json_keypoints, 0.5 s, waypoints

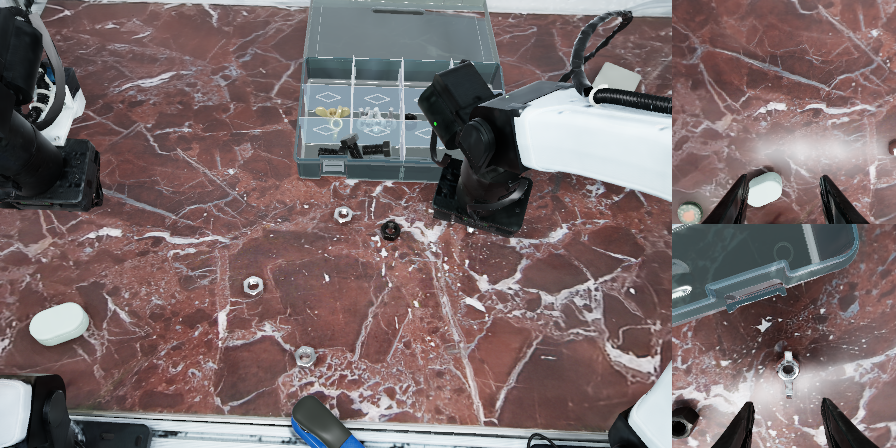R 304 -159 45, 24 -7 -97, -28 -96 0, 45. L 247 305 143, 28 0 -96, 0 -100 0, 49. Camera -124 -5 708, 53 3 -85, 5 -100 0
{"right": {"points": [276.2, -149.9, 161.4, 313.8, -127.5, 44.9, 295.2, -190.1, 45.2]}, "left": {"points": [214.1, 305.3, 257.9, 247.5, 270.2, 142.7, 247.4, 339.6, 142.5]}}

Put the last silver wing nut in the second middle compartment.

{"right": {"points": [273.9, -150.9, 163.1, 316.5, -130.9, 47.8, 296.6, -194.0, 48.5]}, "left": {"points": [214.1, 305.3, 257.7, 247.3, 269.9, 142.5, 247.2, 339.9, 142.2]}}
